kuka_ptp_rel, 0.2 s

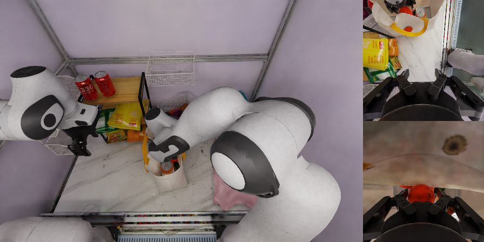R joints 22 13 15 -134 -21 140 82, 408 -26 90, 4 -19 -98, -96 -29 1, 85. L joints -2 -47 -3 -153 -2 106 43, 304 277 339, 0 0 -100, -100 1 0, 76. Camera -33 -81 881, 63 1 -77, -1 -100 -2

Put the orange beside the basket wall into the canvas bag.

R: PTP_REL {A1 0.38, A2 -0.08, A3 -0.30, A4 0.05, A5 -0.06, A6 -0.24, A7 -0.04}
R: GRIP(85.0)
